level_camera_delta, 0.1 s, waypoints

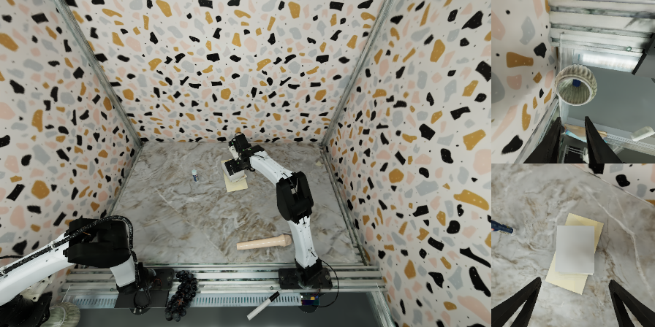R -27 763 607, -26 86 44, 87 0 49, 93. L -583 727 11, -17 98 -10, 97 19 14, 32. Camera 884, 1 77 63, 100 -2 0

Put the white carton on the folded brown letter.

R500503501499501499501 L500500500500499500499
